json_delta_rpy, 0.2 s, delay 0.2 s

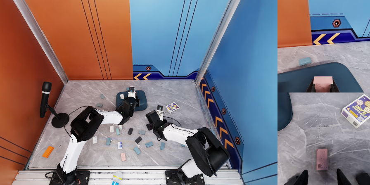R 321 -188 57, 69 -11 -71, -15 -99 0, 43. L 500 -31 119, 97 -16 -19, -16 -99 2, 22. Camera -126 -65 872, 65 0 -76, 0 -100 -1

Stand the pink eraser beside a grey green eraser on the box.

{"left": {"position": {"x": -0.4, "y": 0.1, "z": 1.3}, "grip": 0.10}}
